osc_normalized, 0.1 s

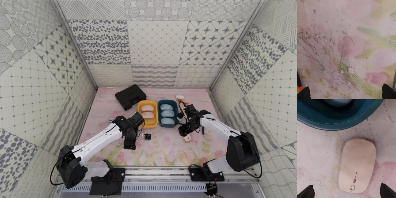R 253 -208 73, 8 9 -99, 50 -86 -4, 84. L 170 151 137, 10 -9 -99, -99 9 -11, 92. Camera -109 63 883, 63 -1 -78, 0 -100 1

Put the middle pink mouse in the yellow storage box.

[-0.008, -0.012, -0.012, 0.001, -0.003, -0.024, -0.82, 0.000, 0.000, 0.000, 0.000, 0.000, 0.000, -0.99]
